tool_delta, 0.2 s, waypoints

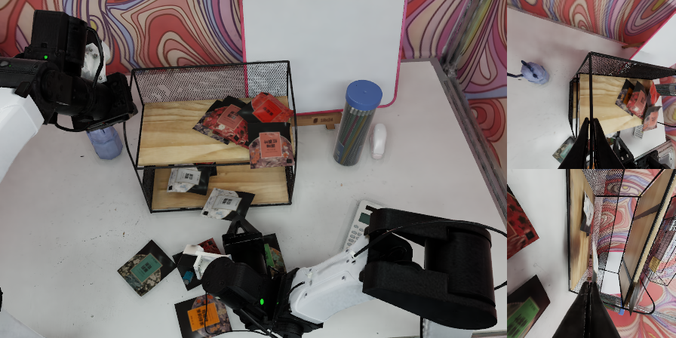R -29 708 371, -17 26 95, -9 -96 25, 3. L -217 549 506, 28 79 54, 93 -37 5, 4. Camera 790, 0 82 57, 100 1 0

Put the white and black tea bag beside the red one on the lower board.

R508526558497504510497 L495499499501496500496
